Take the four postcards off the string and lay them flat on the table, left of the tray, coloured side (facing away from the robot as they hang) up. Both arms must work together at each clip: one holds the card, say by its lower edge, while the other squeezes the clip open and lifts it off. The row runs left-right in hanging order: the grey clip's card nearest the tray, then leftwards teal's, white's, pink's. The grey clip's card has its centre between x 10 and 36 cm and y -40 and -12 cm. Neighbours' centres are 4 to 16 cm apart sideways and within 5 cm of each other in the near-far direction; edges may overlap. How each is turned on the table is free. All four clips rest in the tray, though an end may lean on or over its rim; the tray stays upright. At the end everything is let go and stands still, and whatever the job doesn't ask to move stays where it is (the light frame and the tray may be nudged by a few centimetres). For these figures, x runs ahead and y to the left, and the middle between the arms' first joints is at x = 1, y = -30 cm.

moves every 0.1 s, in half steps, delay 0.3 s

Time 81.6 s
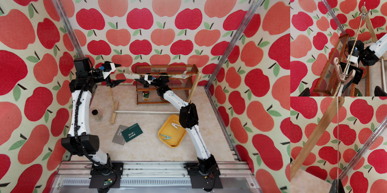C550 R486637403402478496510443581002 L474604378592510538527554420079

R494522502 L534514504504520505500
R494522502 L530518497501520502500
R494522502 L532516493500520500500
R494522502 L532514493500520500500
R494522502 L527510492500518500500
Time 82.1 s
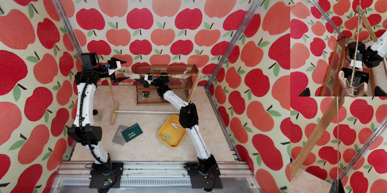C550 R486637403402478496510442581002 L480603382594512531517561423079

R494522502 L523510490500520497500
R494522502 L523516487498520497500
R494522502 L523518487496520495500
R494522502 L520514487496516495500
R494522502 L515508486496514495500
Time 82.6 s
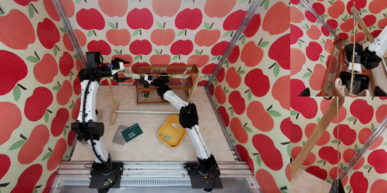C550 R486637403402478496510442581002 L484605383596512524511563423080

R494522502 L513506487496512495500
R494522502 L511506489495510496500
R494522502 L510504490496508498500
R494522502 L511504491496508498500
R494522502 L510504493496508498500
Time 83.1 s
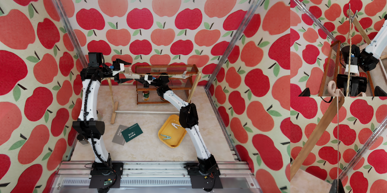C550 R486637403402478496510442581002 L485606383597511520509563423080

R494522502 L508502494498506497500
R494522502 L502500496
R494522502
R494522502 L499496496
R494522502 L499494496
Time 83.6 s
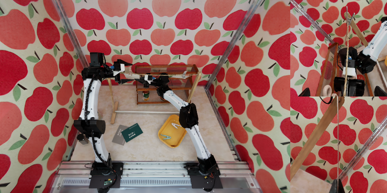C550 R486637403402478496510442581002 L486607382598511516506561421080

R494522502 L499494496
R494522502 L498490494
R494522502 L500490493
R494522502 L500492493
R494522502 L499494496
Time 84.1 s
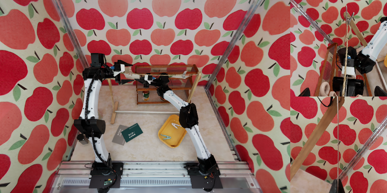C550 R486637403402478496510442581002 L486608383598510516506561421080

R494522502
R494522502 L500502503
R494522502 L498504504
R494522502 L498504504
R494522502 L500504503
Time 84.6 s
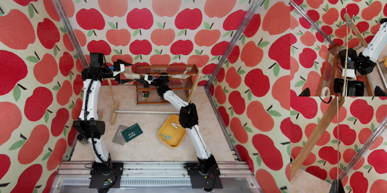C550 R486637403402478496510442581002 L486606381598510516506562422080

R494522502 L500504503
R494522502 L500504503
R494522502 L500504503
R494522502 L501504502498500501460
R494522502 L501506502498498501460
R494528502 L500494493500498500460
R494534502 L499486488502498499469
R494532502 L499482488502498499477
R492532503 L500476487504498499492
R492516499 L498472484506498498494
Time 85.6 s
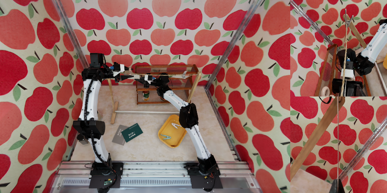C550 R486638403402479495509442581002 L486606380598510515506560420019

R494492499496506505499 L500470480506498498494
R496476498499508508499 L500472480506498498494
R497466500500508510499 L500472480506500498504
R497458500500508510499 L499476486
R497454500503508510499 L499478486
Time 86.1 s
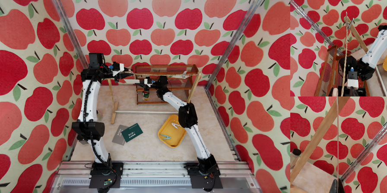C550 R486649403402484492503443582002 L486604379598509516508561421017

R496456498500508510499 L499474483
R498456501500508510499 L499480486
R502460503499508508499 L500488490
R502464499500506507499 L501496494
R500470497 L502496496
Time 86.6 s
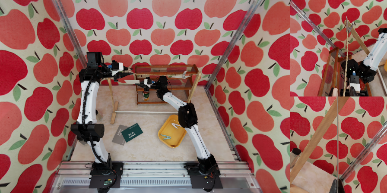C550 R486648404402483494505443582002 L486600376598508516508563423017

R500474493 L500496497
R500478490 L500496497
R500480490 L500496497
R498488491
R498500497
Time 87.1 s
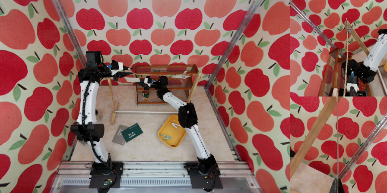C550 R486646405402480497509444582002 L486600376598508516508563422017

R497510500
R498512501
R500512503
R500512503
R498510501
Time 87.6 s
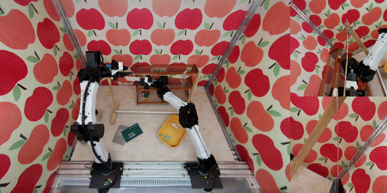C550 R486643404402479497509443581002 L486599376598508516508562422017

R498510501
R498510501
R500510503
R498508501
R498508501
R498508501
R498508501
R498508501
R500508503
R500506503
R498506501
R488520484506496495499
R476532468514494492499
R463546448520492487499 L500500493499498498500
R456540433529492485499 L499498483499496498500
R457518425536492488499 L498494474502494499500
R461496424543492490499 L496476455507492500500
R465490428545494493499 L496466445511490501500
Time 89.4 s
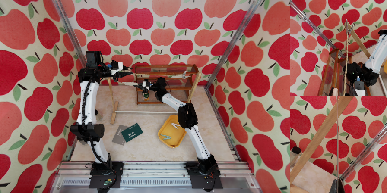C550 R481656399401487492501441580002 L486602376598508516508559420017

R465500431544496491499 L496470442511488501500
R476498453532498493499 L496478462510488503500
R473506455531502491499 L497498467504486505500
R470508455533504490499 L500512470500486507500
R466512446536506488499 L499526463496484508500
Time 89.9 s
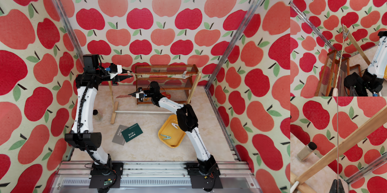C550 R472663384401498484490426567002 L486598367598507518511560421017

R473496455531504491499 L498516468499486506500
R470498455531504491499 L503526475499490508500
R470502458533506490499 L508538484497492510500
R466512453535508486499 L511558491494494512500
R475500461528506491499 L506550495494494512500
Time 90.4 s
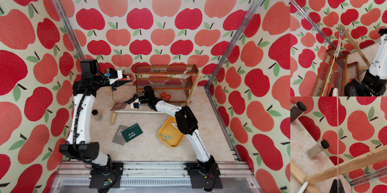C550 R465671374402509484483418555002 L486600360597509523513559420016

R471500459530506490499 L506548495497496512500
R471502459531506488499 L508550497497496512500
R466508456536508488499 L510562497495498514500
R474496462528504491499 L508550497497498512500
R471498462528504491499 L506546495499498511500
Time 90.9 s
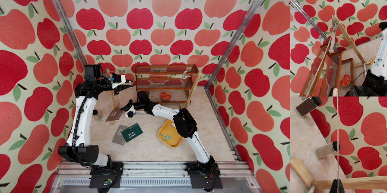C550 R458679365403522488475413543002 L488609360596515523511554417016

R470500465531506491499 L508550497499498511500
R465508458534508489499 L510562497495500514500
R473500465527506492499 L508544497499498511500
R471504462527506492499 L505538496501498512500
R470508468528506491499 L504546499499498511500
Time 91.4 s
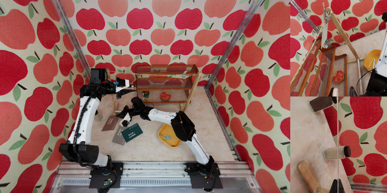C550 R450687355406534492466411529002 L490619360596521520507549413016

R470514470530508490499 L506548498499500511500
R470526470529506488499 L506546498497500510500
R472536474525506490499 L506542498497500510500
R483532491520506493499 L504534499499500508500
R490544503514506495499 L502524499500498507500
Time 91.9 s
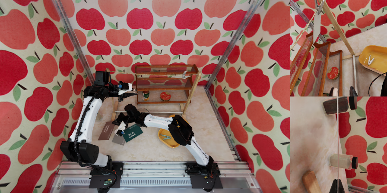C550 R444692345409542498458411515002 L492626360595526519505547412016

R495554509511504494499 L500518500502498506500
R496556508509504495499 L500518500502498506500
R495548504509502498499 L499514498
R494536502507500500499 L499514498
R491526502507500502499 L499510498
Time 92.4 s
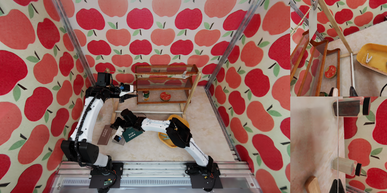C550 R442699342412547503453412508002 L492628360594528518504546411016

R492520503505500504499 L500504497
R492522503505500504499
R494524502505500504499 L499496496
R494528502 L499494496
R493522500 L499494496
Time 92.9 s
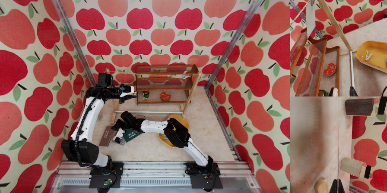C550 R442704342413549505451413506002 L492631361594530519503546411016

R493516500
R493508500
R493506500
R493506500
R496506501
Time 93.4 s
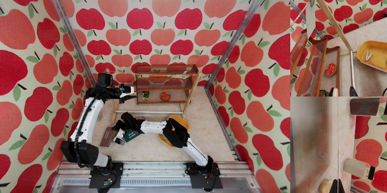C550 R442706343413549505451413506002 L492630360594530519503547412016

R496508501
R497506500
hold
hold
hold
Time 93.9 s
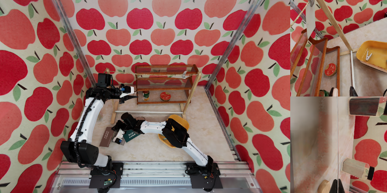C550 R441707343412548506452412505002 L492630360594530519503547412016

hold
hold
hold
R501500502500500500540
R500500500500500500540
R500500500500500500540
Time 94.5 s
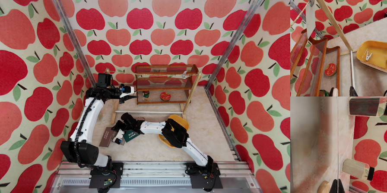C550 R441707343412547506453412504002 L492630360594530519503547412016

R501500502500500500523
R501500502500500500516
hold
hold
hold
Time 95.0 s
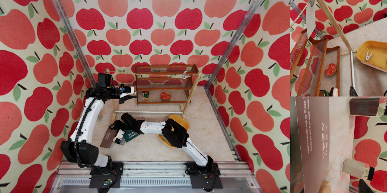C550 R441707342412547506453412505062 L492630360594530519503547412016

hold
R521496511
R544492521
R562470531497502502500
R565422541496506508500
R552418541496506508500
R542398528494510512500
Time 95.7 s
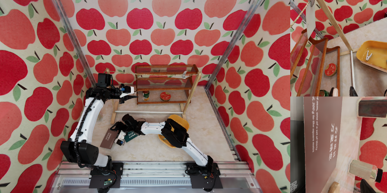C550 R445712342413549504451413505062 L492630360594530519503547412016

R537388509488512514500
R543382500482514516500
R555384503483516518500
R569394508483518518500
R581408511482518516500
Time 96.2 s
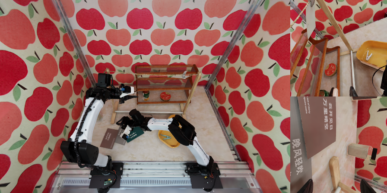C550 R456702348413548509453412513062 L492630360594530519503547412016

R559424515487514515500
R557424512488514517500
R562422505489512519500
R578422500486514518500
R559422508492510519500
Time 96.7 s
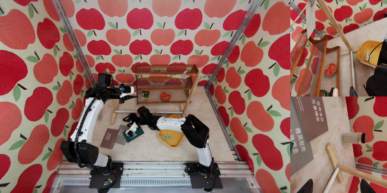C550 R468692350412545515460412526062 L492630360594530519503547412016

R557416509490512520500
R562422505490512520500
R578428500486514518500
R560430502491510517500
R559428505491510517500
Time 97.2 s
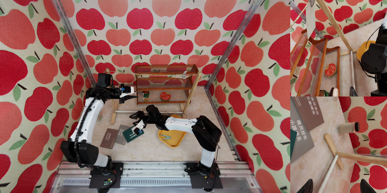C550 R482686350411542519467413536062 L492630360594530519503547412016

R564432501488510517500
R583436499487512515500
R564442498488510514500
R562444495487510513500
R566450494484510512500
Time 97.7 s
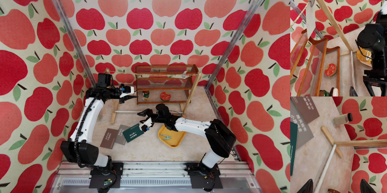C550 R496678352411537526476414545062 L492630360594530519503547412016

R582452492481512512500
R566456494485510509500
R564452491485508509500
R565456490483508511500
R580454489479510511500
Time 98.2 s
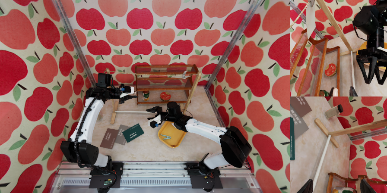C550 R510670354411533533487415551062 L492630360594530519503547412016

R565460490483510511500
R560456486480508510500 L514510499497500502500
R562458485477508510500 L528520496495498504500
R573452487476512511500 L540528492492498506500
R559454488483510511500 L529520498495494506500
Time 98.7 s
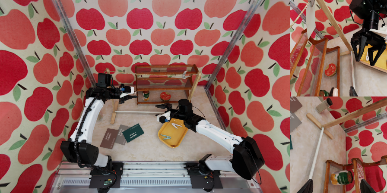C550 R522662355412530538496418557062 L492630360594529519503547412016

R552442485483508511500 L533516497497490510500
R553434487481510512500 L545522496499488511500
R565420490479514516500 L560534489495488514500
R553428490485510514500 L543522497497486510500
R546426485484510515505 L539522505499482511500
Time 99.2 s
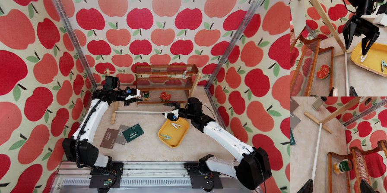C550 R534657356415532542505425566062 L501638357593534514498541409016

R545428483480510513505 L545522506499482511500
R555416486478514514500 L557530502497482512500
R545424483484512512500 L547520502497486510500
R537424479483510513500 L543526510497482510500
R536426478478512514500 L548532513496482511500
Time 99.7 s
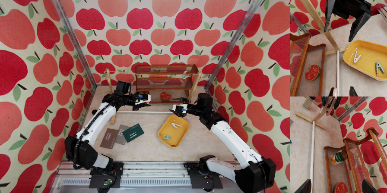C550 R545645358418530549518432571067 L514646353590542512496535406016

R543412484477516515500 L561548511493482513500
R533426484481512515500 L551540511494486512500
R531432484478512514508 L548538513494484512500
R529438485473514514508 L552536515496482511500
R536422488471518515500 L563540512496482511500
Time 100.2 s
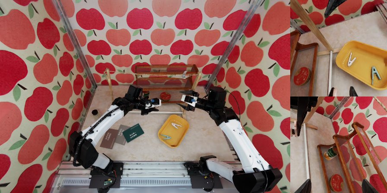C550 R554630359422528556530438573067 L526654349587549510494529405016

R528434484478514514500 L551528511498484507500
R528442484477514513500 L551524514498484507500
R528448484473514514500 L555522516498482507500
R533432487473518514500 L569528515497482510500
R527444482480514513500 L558516513499486506500
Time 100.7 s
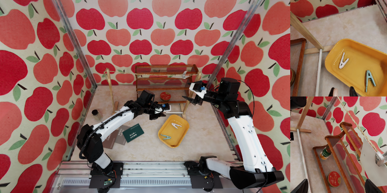C550 R559617360426529560541448575075 L536663347582556509495522403016

R520460477481510512505 L556512517501484504500
R517474479480510510505 L559510518501484504500
R518468484482510509500 L572518518499484506500
R513472485488508507500 L559512515501486504500
R510482480491506505500 L554522511499486506500
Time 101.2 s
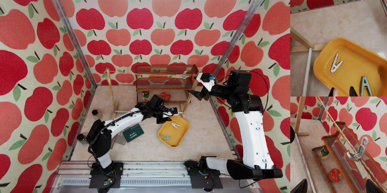C550 R564608361429531563550458576079 L546673345577563507497515401016

R505492481492504503500 L554526514499484506500
R505494484495502504500 L557526515501484504500
R506490485 L557540512499486506500
R506488485 L554548511499486506500
R501488484 L540528520501486502500
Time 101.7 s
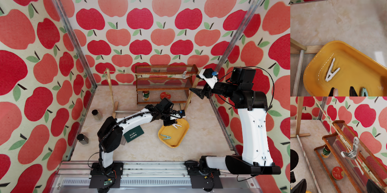C550 R565605361430533563552463577079 L557682343572569505498510401016

R499488486 L533534520503488500500
R497492490 L529538521503488500500
R497492490 L527530522504490499500
R498492491 L519540518504490499500
R498494494 L513538517504490499500
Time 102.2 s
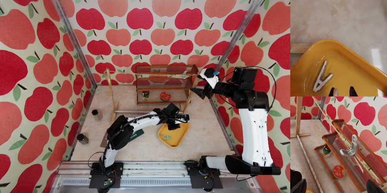C550 R566605360431533564554465577079 L563694342568573504500505400016

R499498498 L511536517504490499500
R500500500 L509538515504492499500
L508530514506492501500
L507526515506492501500
L508518514506492501500
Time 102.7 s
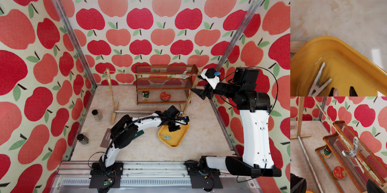C550 R566604359430532564553464576079 L565702342568574503501504400016

L507520515504492499500
L505524514504492502500
L504528512504492502500
L504526512504492502500
L504522512504492502500
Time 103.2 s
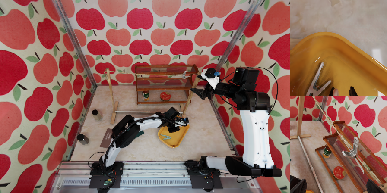C550 R566604359430532564553464577079 L565706342567574504502503400016

L504514512504494502500
L504508512504494502500
L504506512506494501500
L504504512506494501500
L504504512506494501500
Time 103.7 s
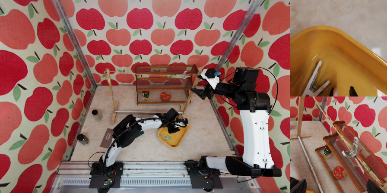C550 R566604359430532564553464577079 L565709342567574503502503400016

L503504510503494500500
L503504508
L504500505
L502498503
L504496502
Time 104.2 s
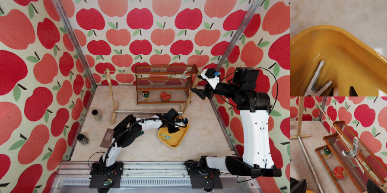C550 R566604359430532564553464576079 L565710343566575506504504400016

L503496500
L503496500
L503496500
L501496502
L503496500
L503496500
L501496502
L501496502
hold
L502498499500500500533
L500500500500500500533
L499500498500500500520
